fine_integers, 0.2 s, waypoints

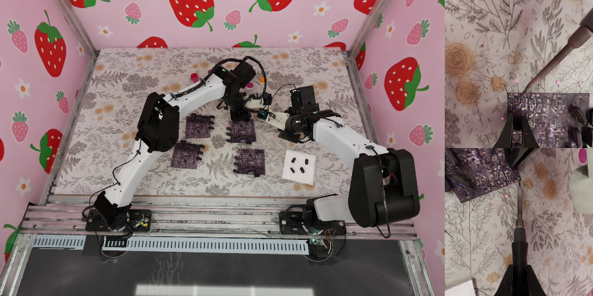R 312 -230 80, 50 14 -85, 84 -32 44, 15. L 378 -107 30, 2 -39 -92, -100 -7 1, 9. Camera -168 -40 832, 46 2 -89, 2 -100 -2
31225,-22987,7955,22883,17013,7508,1497,37823,-10721,3009,20799,-19259,4081,913

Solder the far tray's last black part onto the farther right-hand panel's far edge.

31331,-22609,7261,22888,17001,7495,0,37818,-10713,2312,20789,-19255,4066,0
